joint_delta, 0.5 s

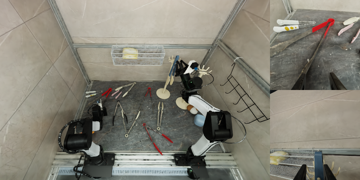R joints 4 98 71 57 -13 11, 508 -231 440, 83 28 47, 35 -93 -7, 29. L joints 6 89 20 39 -3 -1, 371 355 67, 86 15 -48, 17 -99 0, 39. Camera -114 72 885, 64 0 -77, 1 -100 1

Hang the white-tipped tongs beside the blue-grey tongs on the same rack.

R535387410379532469499 L466595686397536533499
